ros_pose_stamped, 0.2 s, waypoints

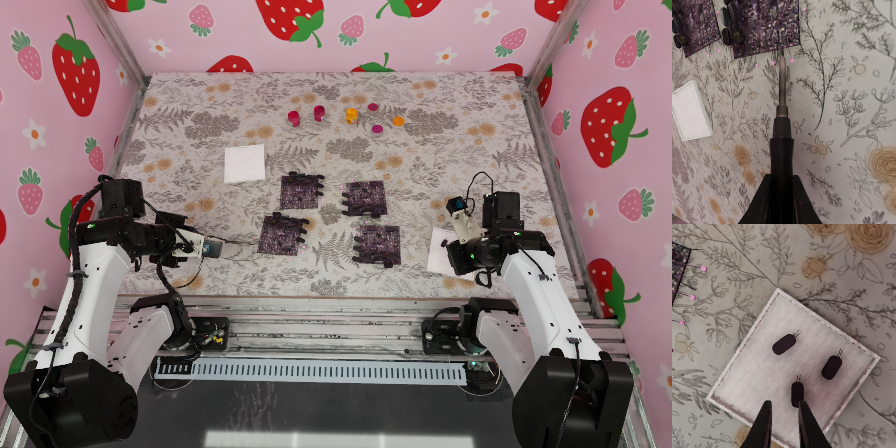R 172 -288 41, 35 13 -93, 35 -94 0, 20. L 181 277 92, 42 -30 -86, -86 16 -48, 15. Camera -168 -40 832, 46 2 -89, 2 -100 -2
right_pose: {position: {x: 0.1722, y: -0.2884, z: 0.0412}, orientation: {x: -0.966, y: -0.174, z: -0.189, w: 0.035}}
right_gripper: {position: 0.0204}
left_pose: {position: {x: 0.1807, y: 0.2771, z: 0.0916}, orientation: {x: -0.595, y: 0.759, z: -0.254, w: 0.076}}
left_gripper: {position: 0.0146}

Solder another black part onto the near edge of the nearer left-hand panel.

right_pose: {position: {x: 0.1748, y: -0.2978, z: 0.0401}, orientation: {x: -0.964, y: -0.164, z: -0.206, w: 0.033}}
right_gripper: {position: 0.0215}
left_pose: {position: {x: 0.1816, y: 0.2765, z: 0.0923}, orientation: {x: -0.594, y: 0.758, z: -0.258, w: 0.078}}
left_gripper: {position: 0.0000}
